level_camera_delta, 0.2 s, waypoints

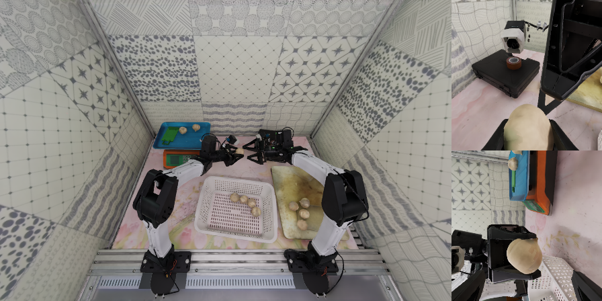R 112 598 476, -93 32 18, 33 94 3, 92. L 73 612 483, 89 27 36, 38 -2 -92, 43. Camera 799, 0 77 63, 100 0 0

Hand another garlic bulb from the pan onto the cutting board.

R473501512503503499501 L500500500500500500494
